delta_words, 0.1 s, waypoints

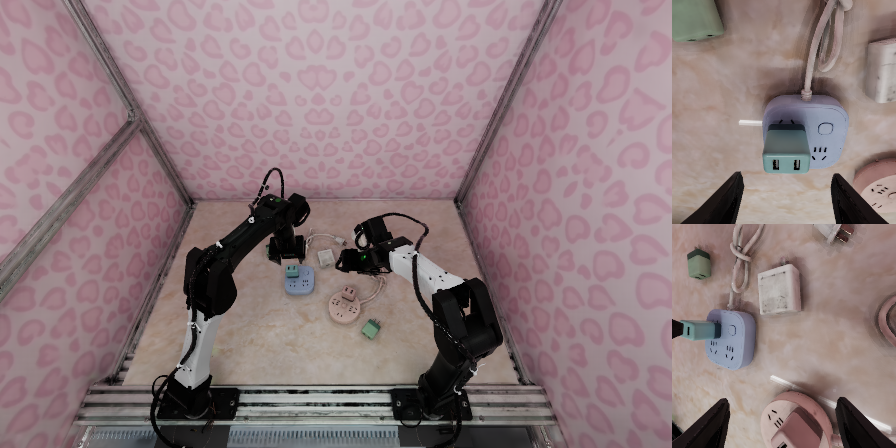R 35 780 470, -50 82 27, 86 48 17, 73. L -153 783 494, 1 100 -3, 100 -1 6, 64. Camera 891, -1 77 64, 100 1 0

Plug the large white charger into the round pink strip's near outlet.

R left 30 down 20 away 40 tipaway 3 ccw 1 tipright 14 L left 25 up 15 away 5 tipnear 2 ccw 3 tipleft 1 open 1
